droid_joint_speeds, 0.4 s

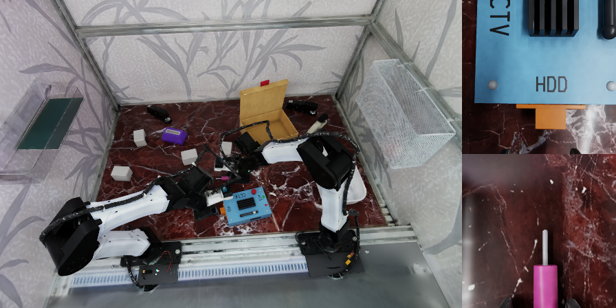R joints 39 112 62 -15 -26 -42, 272 23 14, 1 59 -81, 100 -4 -1, 34. L joints -49 66 31 -29 12 26, 133 86 56, 11 -46 -88, -98 -19 -2, 39. Camera -199 32 872, 57 -2 -82, -6 -100 -2

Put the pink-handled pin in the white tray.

[0.00, -0.01, 0.00, 0.00, 0.00, 0.00, 0.69, 0.01, 0.00, 0.01, 0.00, 0.00, 0.00, 0.57]
